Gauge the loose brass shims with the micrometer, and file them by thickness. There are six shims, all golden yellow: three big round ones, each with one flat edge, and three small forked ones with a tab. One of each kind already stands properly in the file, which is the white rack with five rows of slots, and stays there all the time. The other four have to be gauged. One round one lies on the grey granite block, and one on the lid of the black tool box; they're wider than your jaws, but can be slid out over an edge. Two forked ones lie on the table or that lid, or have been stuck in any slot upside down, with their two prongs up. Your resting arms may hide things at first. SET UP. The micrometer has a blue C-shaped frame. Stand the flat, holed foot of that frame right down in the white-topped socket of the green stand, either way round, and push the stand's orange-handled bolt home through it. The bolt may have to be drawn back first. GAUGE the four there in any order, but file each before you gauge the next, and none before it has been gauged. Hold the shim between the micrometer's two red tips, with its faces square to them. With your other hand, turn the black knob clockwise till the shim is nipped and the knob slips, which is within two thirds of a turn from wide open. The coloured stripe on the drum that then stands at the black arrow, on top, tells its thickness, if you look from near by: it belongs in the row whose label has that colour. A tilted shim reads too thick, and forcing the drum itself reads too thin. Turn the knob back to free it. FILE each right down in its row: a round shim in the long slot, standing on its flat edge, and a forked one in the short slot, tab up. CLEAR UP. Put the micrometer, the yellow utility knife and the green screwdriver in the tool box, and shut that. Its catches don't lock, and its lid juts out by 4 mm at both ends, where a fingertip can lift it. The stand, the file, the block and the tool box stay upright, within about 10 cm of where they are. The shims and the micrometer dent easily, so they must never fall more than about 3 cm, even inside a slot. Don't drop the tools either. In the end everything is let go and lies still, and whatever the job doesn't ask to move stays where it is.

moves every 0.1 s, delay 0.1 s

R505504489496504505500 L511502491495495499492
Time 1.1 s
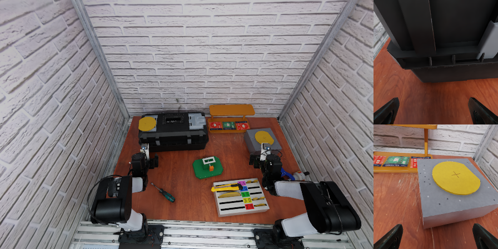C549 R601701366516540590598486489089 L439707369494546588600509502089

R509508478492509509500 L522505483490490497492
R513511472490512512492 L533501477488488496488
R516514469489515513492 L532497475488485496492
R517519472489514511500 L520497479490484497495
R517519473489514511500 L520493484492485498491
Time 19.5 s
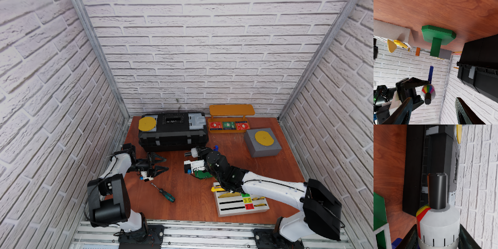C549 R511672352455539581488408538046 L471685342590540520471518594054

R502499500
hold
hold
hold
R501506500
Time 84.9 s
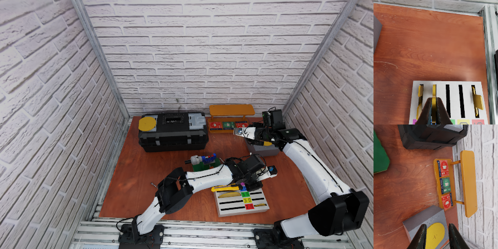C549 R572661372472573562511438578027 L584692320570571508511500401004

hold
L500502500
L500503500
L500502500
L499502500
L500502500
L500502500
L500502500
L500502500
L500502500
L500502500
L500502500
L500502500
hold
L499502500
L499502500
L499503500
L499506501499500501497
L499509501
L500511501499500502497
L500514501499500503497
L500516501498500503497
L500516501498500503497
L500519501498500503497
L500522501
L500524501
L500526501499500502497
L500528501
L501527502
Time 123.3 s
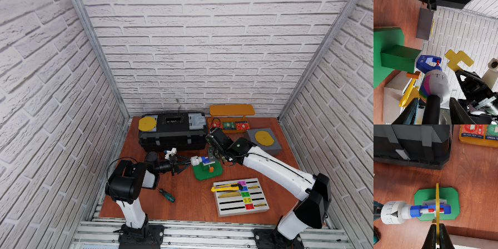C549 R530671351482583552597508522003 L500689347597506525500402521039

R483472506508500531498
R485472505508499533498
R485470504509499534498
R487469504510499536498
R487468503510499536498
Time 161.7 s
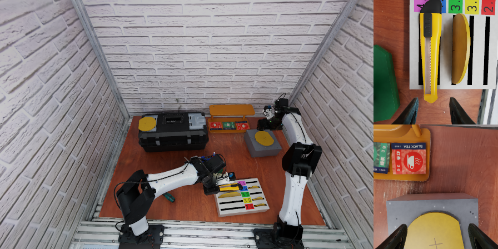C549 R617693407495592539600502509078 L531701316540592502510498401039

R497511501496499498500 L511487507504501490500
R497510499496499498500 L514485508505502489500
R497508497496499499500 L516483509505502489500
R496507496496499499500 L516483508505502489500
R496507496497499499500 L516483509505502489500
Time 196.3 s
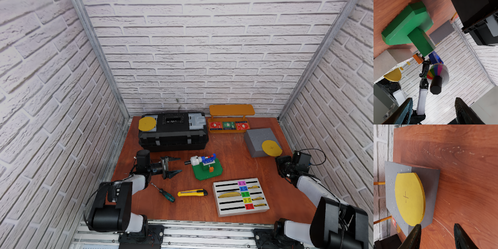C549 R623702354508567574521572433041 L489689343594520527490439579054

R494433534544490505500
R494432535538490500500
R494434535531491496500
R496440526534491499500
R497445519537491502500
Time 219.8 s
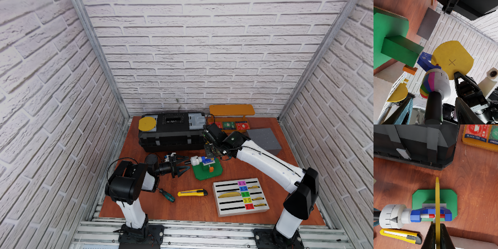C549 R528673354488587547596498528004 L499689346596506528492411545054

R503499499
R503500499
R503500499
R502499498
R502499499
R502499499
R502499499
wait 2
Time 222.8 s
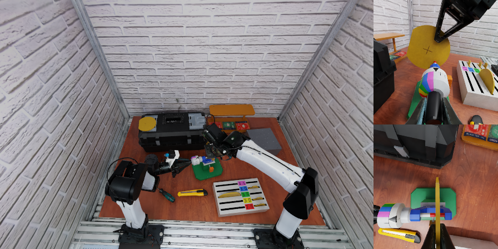C549 R528673354489588546596497529004 L500688346596501527527510404019

L499506500562501519500
L499505500549501515500
L499505500538500512500
L499505500532500511500
L499505500530500510500
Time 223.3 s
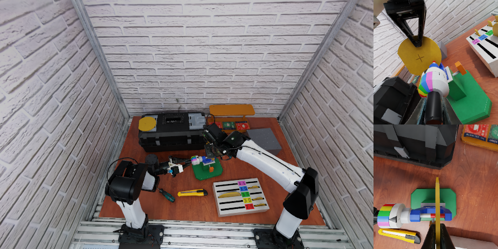C549 R528673354489588547596497529004 L500689346597501526518569430019

L498505500528500510500
L498505500527500509500
L499505500527500509500
L498505500526500509500
L498505500526500509500
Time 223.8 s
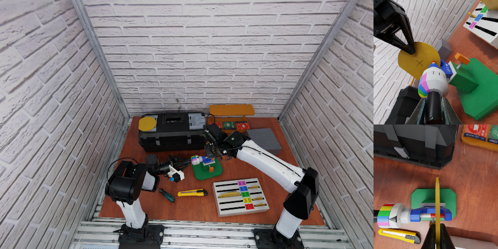C549 R528673354489588547596497528004 L500689346597502525509590458019

L498505500536500512500
L498505500546501515500
L498505500554501517500
L498505500558501518500
L498505500542501513500
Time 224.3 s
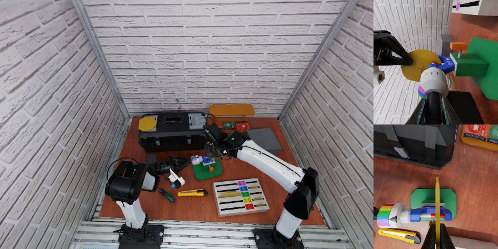C549 R528673354489588547596497528004 L500689347597503525496600505019

L498505500526500509500
L498505499512500505500
L498505499505499503500
L498505500
L498505500
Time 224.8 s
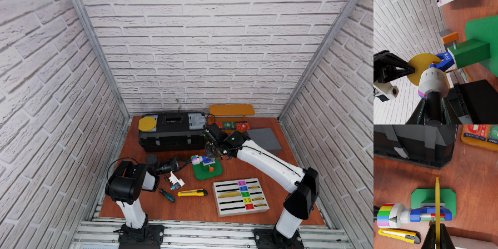C549 R529673354489588547596497528004 L500689347597503525488593536019

L498505499
L499505499
L499505499497500501500
L499504499496500501500
L499504499496500500500
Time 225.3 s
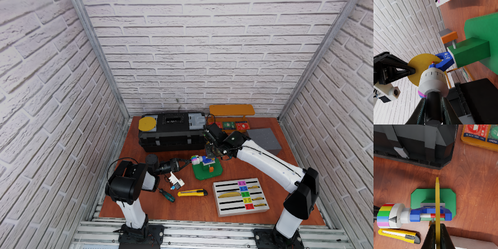C549 R529673354489588547596497528004 L500689347597503525487592538019

L500504498497500500500
L500503499497500500500
L500503499497500500500
L500503499
L500503499
L500503499
L500503499
L500503499
L500503499
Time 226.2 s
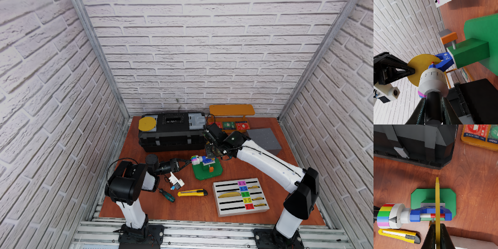C549 R528673354489588547596497528004 L500689347597504525487592537019

L500502500
hold
L500502500476499494500
L500502500454498487500
L500502500436497482500
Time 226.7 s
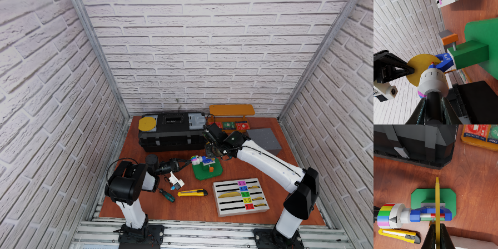C549 R528673354489588547596497528004 L500689346597504525491597522019

L500502501426497480500
L499502501422497478500
L499502501419497478500
L500502501417496477500
L500502501417496477500
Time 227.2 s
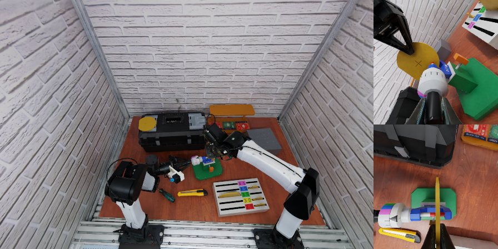C549 R528673354488588547596497529004 L500689345597502525515577438019

L500502501416496477500
L499503501417497477500
L500503501417497477500
L500503501417497477500
L500503500417497477500
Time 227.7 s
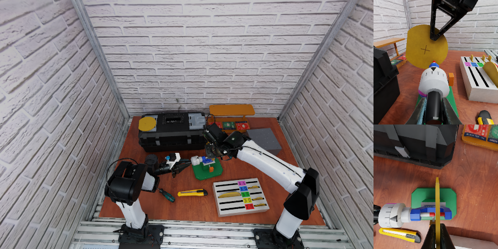C549 R528673354488588547596498529004 L500689345596502527528495404019

L500502501418497477500
L500502501441498484500
L500502501463498490500
L500502501482499495521
L500502501491499498521
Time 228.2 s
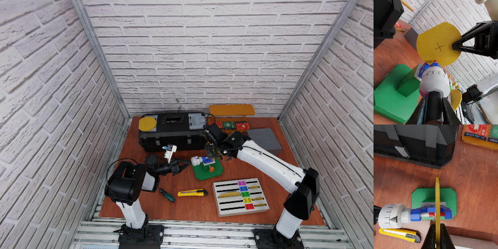C549 R528673354489588546596497529004 L500689345596504528521424438023

L500498503499499499513
R499500502 L501486507509499498500
R499500502 L501484508512499499500
R499500502 L501484508512499499500
R499500502 L501484507512500499500
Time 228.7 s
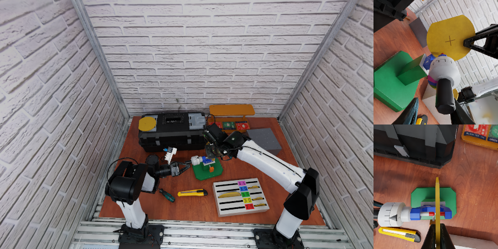C549 R529673354489588546596497529004 L500693344596508527521416451039

L500485506511500499500
L500488503509500499500
R499500502 L500493500506500500500
R499500502 L500496499504501500500
R499500502 L500498499
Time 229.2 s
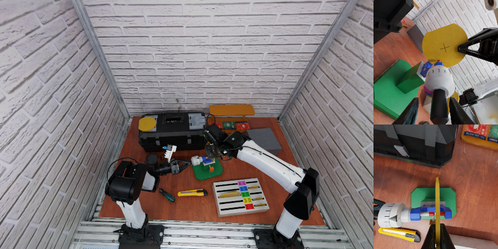C549 R529673354489588546596497529004 L500690346596504529521420444039

L500498498
R499500502 L501499498
L500499498
L500499498
L500499498
L501499498
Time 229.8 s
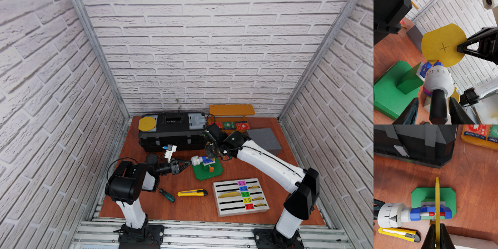C549 R529673354489588546596497529004 L500690346596504529521421443039

hold
hold
hold
hold
hold
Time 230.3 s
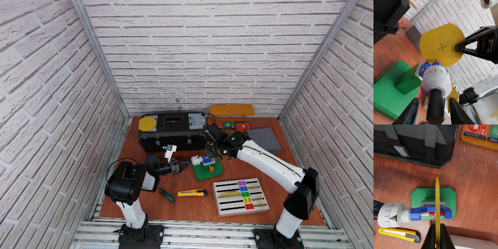C549 R529673354489588546596497528004 L500689345596504528520421442039

hold
R499500500 L487499497
R498500500 L473497493
R497487500 L470495495502498502500
R497473500 L475496495504497503500
R503465497499502502497 L488497498505497506500
R510465491497504504497 L493500501506495508500
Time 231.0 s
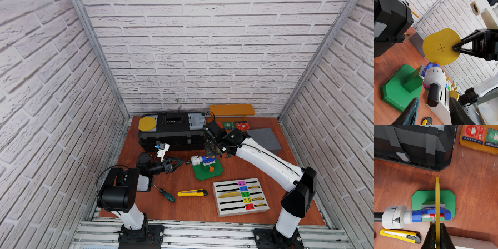C549 R528668356490587548596496527004 L491685346595503532524425439039

R518477482491507507497 L496498503508493510500
R520486475487509510497 L497496508510490511500
R519488470485510514497 L501493509512489513500
R517484467485511519497 L505492509514487515500
R513483466485512524497 L513491505515488517500
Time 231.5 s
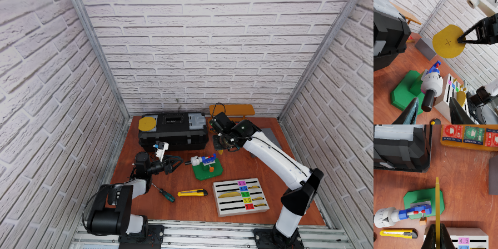C549 R541661356496589544599499511004 L491679345591509541537441429039

R511487465484512526497 L516492503516487518500
R507500464481512525497 L519495500516487518500
R503511463479510524497 L520498499517487519500
R498518463477510525497 L524501497517487520500
R495519463477509526497 L526503496517487520500
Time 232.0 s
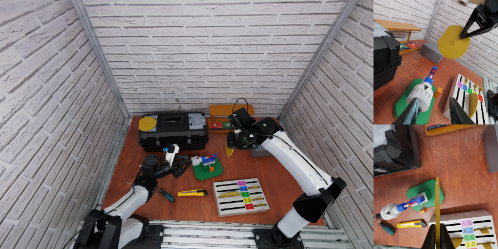C549 R552660351488593534598517488004 L503673340586514549551468420039

R493515464479509526497 L527505495517487520500
R490512465481509527497 L527504496518486520500
R484505471485505524497 L516503503514486516500
R483505473486505524497 L516501503514487515500
R483506473485506525497 L519503501514487515500
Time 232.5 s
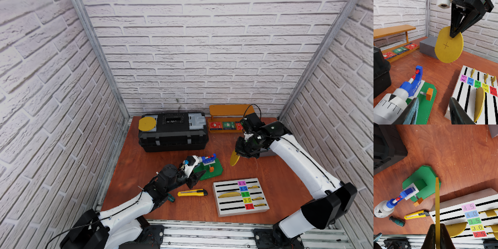C549 R559666346480595522591526469004 L516675332581521554557493418039

R484506472485505523497 L519504500512489514500
R485505471485506523497 L522508496512490515500
R483504471485506525497 L522507497513489516500
R483504471485505524497 L520506498511489514500
R482503471484506525497 L523506494512491514500
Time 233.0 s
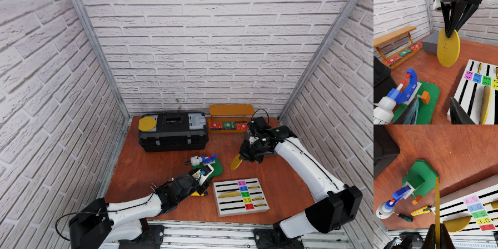C549 R563673342470594513581533452004 L528678324575527561558518421039

R480503471484506526497 L523508495513489515500
R478501471485505525497 L521508496512490514500
R477498471486505524497 L521506493509493511500
R474495473488504523497 L517504495507495507500
R474494474489503523497 L517504495505497505500
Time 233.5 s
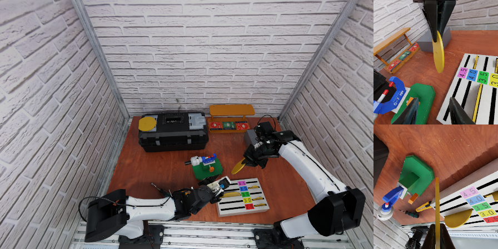C549 R566677338461592508571535439004 L538680319568529567557536426039

R475493475489502522497 L516506493503498505500
R475493477490501521497 L514505495503498504500
R475492478490501520497 L512503496502498503500
R474491478491500519497 L508504499502498502500
R475491477491500518497 L504505502501497502500
